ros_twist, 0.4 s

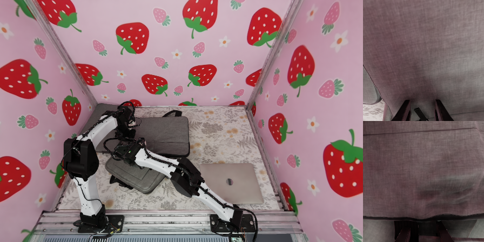R 291 134 64, 42 0 -91, 2 -100 1, 30. L 410 236 81, 8 -1 -100, -17 -99 0, 29. Camera -92 -88 879, 63 1 -78, 0 -100 -2

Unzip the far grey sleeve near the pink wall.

right_twist: {linear: {x: 0.000, y: 0.000, z: -0.003}, angular: {x: 0.00, y: 0.00, z: 0.00}}
right_gripper: {position: 0.008}
left_twist: {linear: {x: 0.000, y: 0.000, z: 0.000}, angular: {x: 0.00, y: 0.00, z: 0.00}}
left_gripper: {position: 0.030}
